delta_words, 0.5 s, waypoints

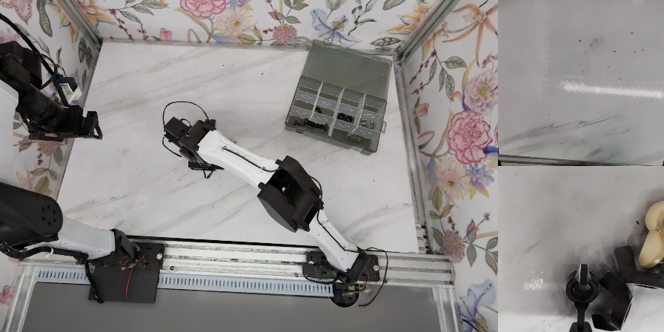R -115 768 258, 1 99 12, 100 0 -5, 2. L -424 594 272, 0 100 -1, 100 0 5, 95. Camera 792, 0 95 31, 100 0 0

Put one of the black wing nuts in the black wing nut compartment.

R right 33 up 93 away 17 cw 10 tipleft 3 close 2 L right 0 tipaway 0
